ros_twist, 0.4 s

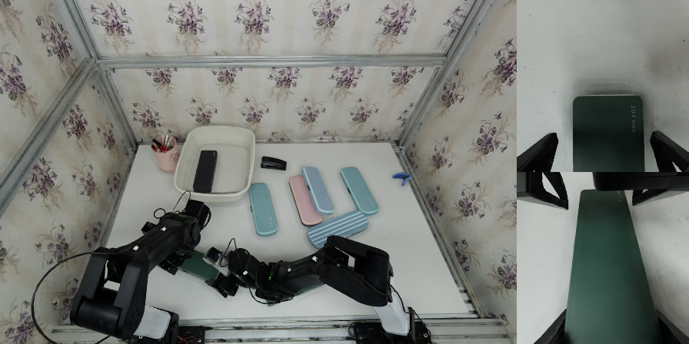R 185 187 14, 35 76 -55, 91 -42 -1, 69. L 235 316 37, 18 42 -89, 92 -40 -1, 86. Camera -147 67 878, 64 -2 -77, -2 -100 1

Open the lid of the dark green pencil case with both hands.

right_twist: {linear: {x: 0.000, y: -0.001, z: -0.001}, angular: {x: 0.00, y: 0.00, z: 0.00}}
right_gripper: {position: 0.027}
left_twist: {linear: {x: 0.000, y: 0.001, z: -0.001}, angular: {x: 0.00, y: 0.00, z: 0.00}}
left_gripper: {position: 0.087}
